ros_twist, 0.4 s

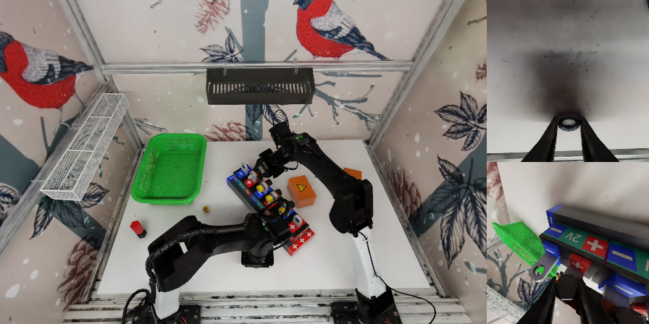R 458 7 142, 14 58 -81, -68 -53 -50, 26. L 161 23 13, 2 0 -100, -4 -100 0, 29. Camera -111 72 887, 64 -1 -77, -2 -100 0

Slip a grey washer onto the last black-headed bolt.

right_twist: {linear: {x: 0.000, y: 0.000, z: 0.000}, angular: {x: 0.00, y: 0.00, z: 0.00}}
right_gripper: {position: 0.000}
left_twist: {linear: {x: 0.007, y: 0.009, z: 0.064}, angular: {x: -0.08, y: 0.02, z: 0.02}}
left_gripper: {position: 0.000}
